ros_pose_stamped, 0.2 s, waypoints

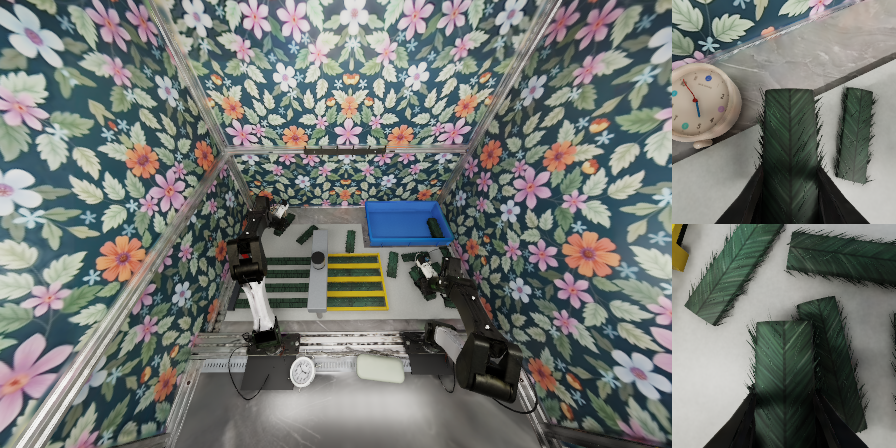R 220 -317 65, 43 17 -89, 30 -95 -3, 38. L 530 330 110, 53 -27 -80, -44 -90 2, 38. Camera -119 63 898, 63 0 -77, -1 -100 0
right_pose: {position: {x: 0.2202, y: -0.3172, z: 0.0650}, orientation: {x: -0.961, y: -0.145, z: -0.231, w: 0.053}}
right_gripper: {position: 0.0382}
left_pose: {position: {x: 0.5300, y: 0.3300, z: 0.1099}, orientation: {x: 0.926, y: -0.210, z: 0.304, w: 0.078}}
left_gripper: {position: 0.0381}

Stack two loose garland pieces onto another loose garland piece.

right_pose: {position: {x: 0.2551, y: -0.3404, z: 0.0634}, orientation: {x: -0.939, y: -0.222, z: -0.256, w: 0.065}}
right_gripper: {position: 0.0244}
left_pose: {position: {x: 0.5250, y: 0.2880, z: 0.0909}, orientation: {x: 0.915, y: -0.250, z: 0.303, w: 0.087}}
left_gripper: {position: 0.0243}
